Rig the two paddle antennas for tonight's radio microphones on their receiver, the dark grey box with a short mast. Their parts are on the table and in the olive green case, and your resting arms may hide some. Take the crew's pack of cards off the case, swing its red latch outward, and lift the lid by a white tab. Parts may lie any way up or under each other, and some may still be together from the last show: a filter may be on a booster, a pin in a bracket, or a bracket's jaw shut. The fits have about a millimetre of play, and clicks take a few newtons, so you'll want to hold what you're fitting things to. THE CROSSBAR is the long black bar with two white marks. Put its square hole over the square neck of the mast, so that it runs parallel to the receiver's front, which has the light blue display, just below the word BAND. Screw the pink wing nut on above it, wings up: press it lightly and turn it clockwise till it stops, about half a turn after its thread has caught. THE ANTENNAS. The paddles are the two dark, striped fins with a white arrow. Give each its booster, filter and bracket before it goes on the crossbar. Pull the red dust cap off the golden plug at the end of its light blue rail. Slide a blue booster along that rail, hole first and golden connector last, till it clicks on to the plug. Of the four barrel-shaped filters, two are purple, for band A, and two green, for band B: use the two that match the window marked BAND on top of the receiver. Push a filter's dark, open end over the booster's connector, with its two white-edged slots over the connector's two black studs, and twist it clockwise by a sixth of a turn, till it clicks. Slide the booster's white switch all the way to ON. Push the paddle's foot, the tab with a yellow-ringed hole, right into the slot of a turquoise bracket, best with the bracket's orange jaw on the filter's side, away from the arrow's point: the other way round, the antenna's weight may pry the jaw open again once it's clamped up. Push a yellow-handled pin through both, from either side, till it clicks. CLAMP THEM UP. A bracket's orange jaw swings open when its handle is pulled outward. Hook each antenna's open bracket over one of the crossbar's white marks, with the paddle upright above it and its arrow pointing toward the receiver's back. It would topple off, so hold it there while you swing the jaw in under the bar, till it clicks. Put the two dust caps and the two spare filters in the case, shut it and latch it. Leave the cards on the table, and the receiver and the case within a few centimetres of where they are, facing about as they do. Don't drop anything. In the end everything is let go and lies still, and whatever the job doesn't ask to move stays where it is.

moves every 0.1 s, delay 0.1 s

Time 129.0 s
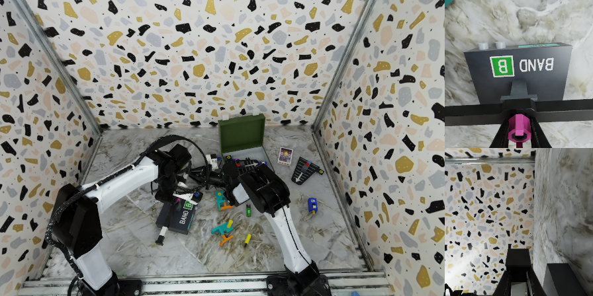C551 R466698382404500527500600499016 L457694348501600501461502408020

L502505499499563501490
L502505499499540500490
L502505499498521500490
L502505499498511500490
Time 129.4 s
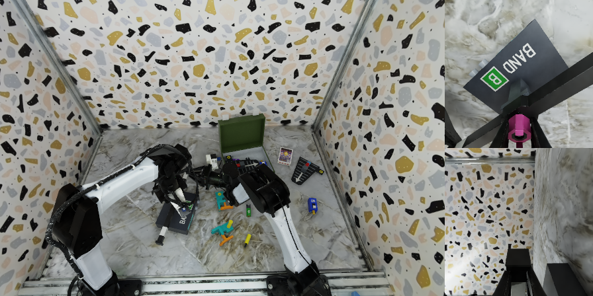C551 R466698382404500527500600499016 L457694349501600502417502444020

L502505499498506500490
L502504499498503500490
L502504499
L502504499
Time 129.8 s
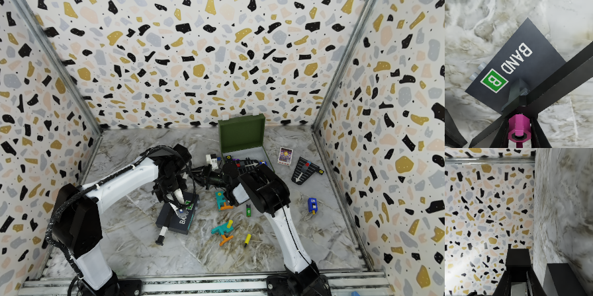C551 R466698382404500527500600499016 L457694349501600502413502450020

L501504499
L501504499
L501504499
L502504499
L502504499
L501502500499500500490
L500500501
L500500501500500500536
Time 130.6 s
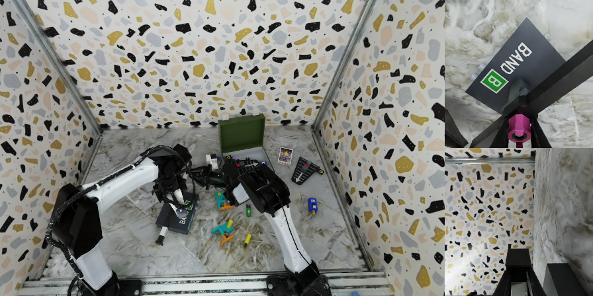C551 R466698382404500527500600499016 L457694349501600502413502451020

L500500500500499500536
L500499500500499500523
L500494499
L500493499
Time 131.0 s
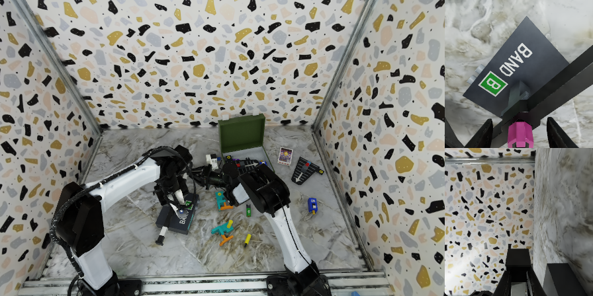C551 R466698382404500527500600499016 L458696349501600501412501452054

L500493499
L499492499499499501500
L499492499497499502500
L499492499497476502500
L499496499498454501500
L498500497498435501500
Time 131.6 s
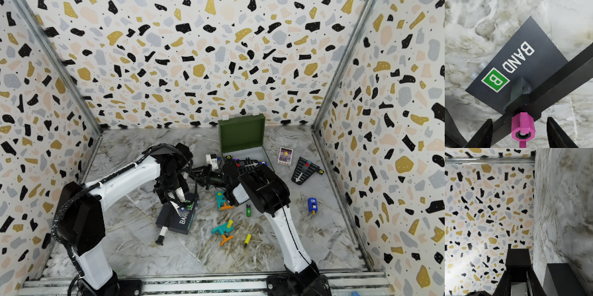C551 R466698382404500527500600499016 L458694349500600500417500444054

L499500498498426501500
L499500498498421501500
L499500499498419501500
L500499500499417500500
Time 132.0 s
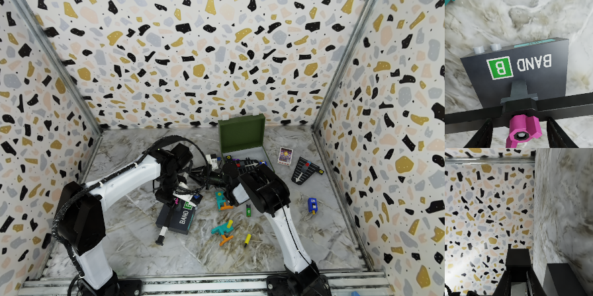C551 R466698382404500527500600499016 L457694349499600499469499405054

L501499501500417500500
L501498501500416500500
L501498501500416500500
L501498501500416500500
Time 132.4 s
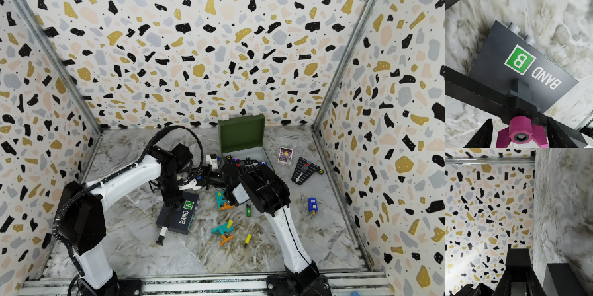C551 R466698382404500527500600499016 L457695348499600498545499411054

L502498501501416500500
L502498502501416500500
L501498502501416500500
L501498502501416500500
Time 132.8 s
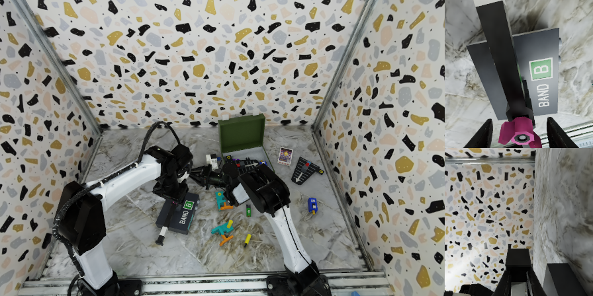C551 R466698382404500527500600499016 L457695348499600499595501469054

L502498502500416499500
L502498502500439499500
L502498501500461499500
L502498501500479499491
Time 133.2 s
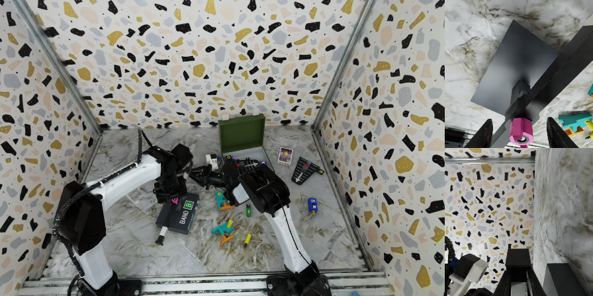C551 R466698382404500527500600499016 L457695348499600498593502536054

L502498501500489499491
L502498501500494499482
L502498501500496500482
L502498501500498500482
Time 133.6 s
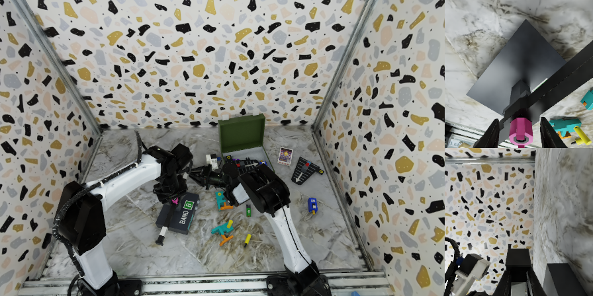C551 R466698382404500527500600499016 L457694348499600498588502547036

L501499501500499500482
L500501500500500500483
L500501500500500500486
L500501500500501500487
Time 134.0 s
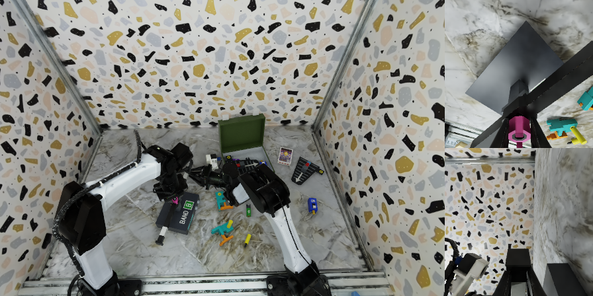C551 R466698382404500527500600499016 L457694348499600499587501549020

L500501500500501500491
L500501500500501500491
L500501500500501500491
hold
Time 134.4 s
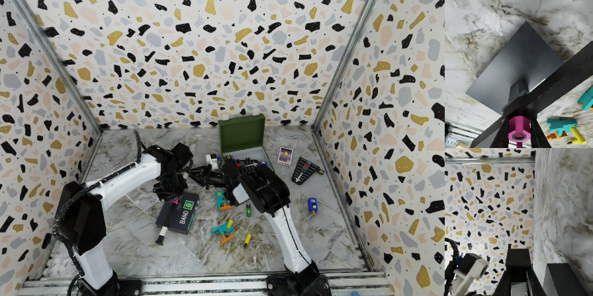C551 R466698382404500527500600499016 L457694348499600499587501549020

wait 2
L500502500
L500503500
L500503500500522500490
L500503500500544500490
L500503500500562500490
L500503500500571500490
L500503500500576500490
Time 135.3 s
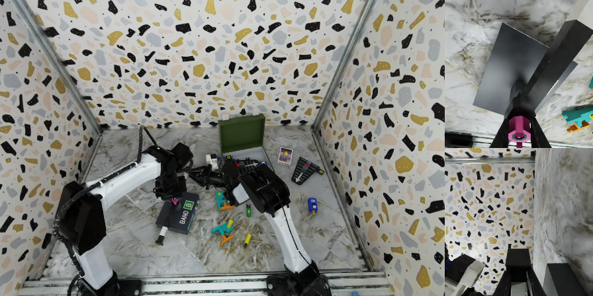C551 R466698382404500527500600499016 L457694349500600499599500514020

L499502500500578500490
L499502500500579501490
L499502500500580501490
L498502500501580501490
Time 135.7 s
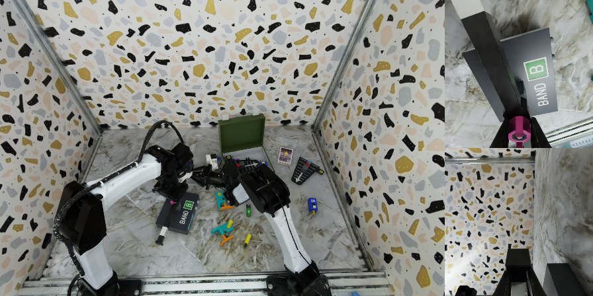C551 R466698382404500527500600499016 L458694349501600498583499444020

L498501500501580501490
L497501501501581501490
L497501501501581501490
L497501501501581501490
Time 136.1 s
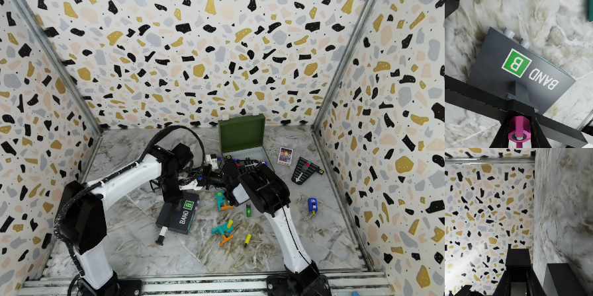C551 R466698382404500527500600499016 L458694348501600497521497402020

L498501501502581501490
L497500502502560501490
L497500503501539500490
L497500503501522500490
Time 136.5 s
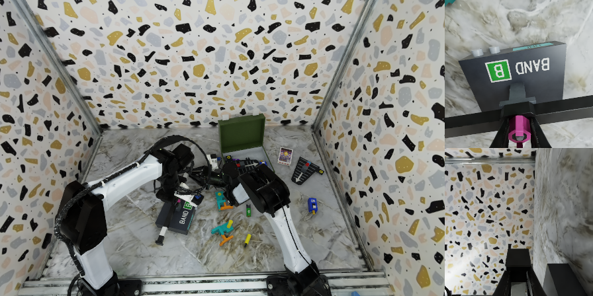C551 R466697382404500527500600499016 L458694348499600497458497409020

L498500503501514500490
L498500503501510500490
L498500503501508500490
L498500503501506500490
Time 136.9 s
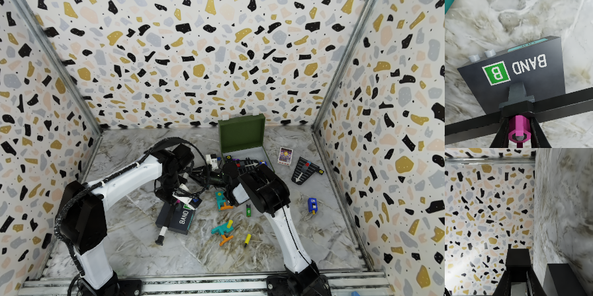C551 R466698382404500527500600499016 L458694348499600497449497414020

L498500502501505500490
L498500502501503500490
L498500502
L498500502
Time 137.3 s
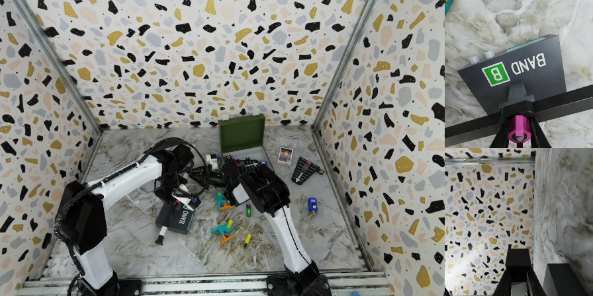C551 R466698382404500527499600499016 L458694348499600497445497416020

L499501502
L499501502
L499501502
hold
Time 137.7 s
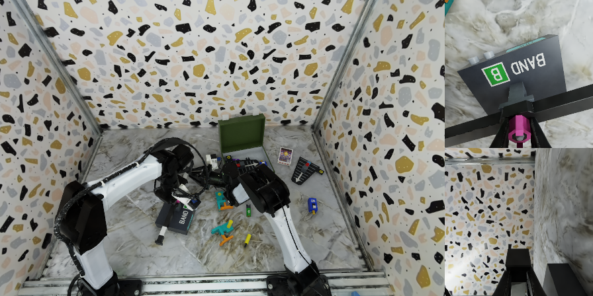C551 R466698382404500527499600499016 L458694348500600497445497417020

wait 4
L499500500
L500500500
L500500500501512501490
L500500501501525501490
L500500501501536501490
L501500500501544500490
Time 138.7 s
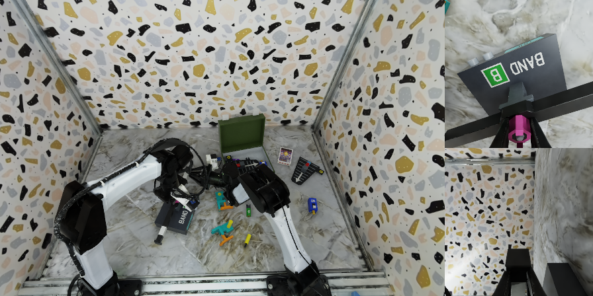C551 R466698382404500528499600499016 L457695349499600497439498421020

L504500498500537500490
R499500498 L507500497500528500490
R499500497 L509500495499520499490
R498500496 L511500494499516499490
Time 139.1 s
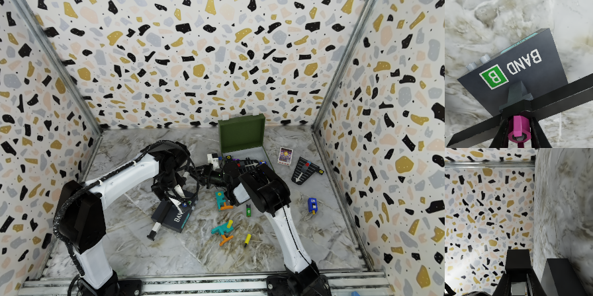C551 R467697383404500529499600499016 L455695351498600499423498436020

R498500496 L511500493499514499490
R498500496 L512500493499514499490
R498500497 L511500493499513498490
R498500497 L511499493498512498490
